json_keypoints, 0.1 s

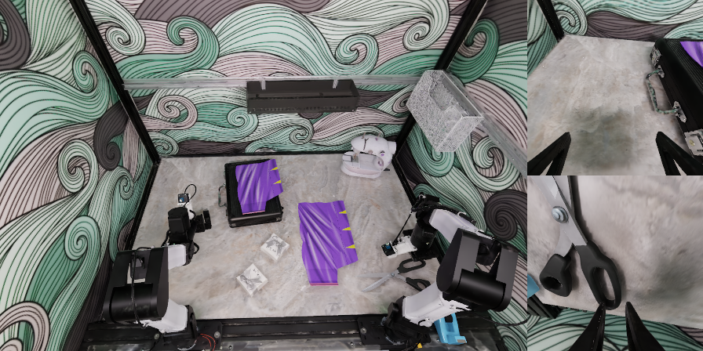R 210 -438 44, -12 -18 -98, 99 4 -13, 22. L 383 332 72, 86 6 -51, 9 -100 4, 94. Camera -116 75 884, 64 -1 -77, -2 -100 -1
{"right": {"points": [224.3, -416.2, 161.3, 189.1, -438.6, 46.9, 230.4, -437.1, 41.5]}, "left": {"points": [280.2, 325.0, 132.7, 388.3, 275.5, 73.7, 378.2, 388.6, 69.7]}}

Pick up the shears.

{"right": {"points": [223.3, -416.8, 147.3, 189.4, -440.0, 32.7, 230.4, -438.5, 27.7]}}
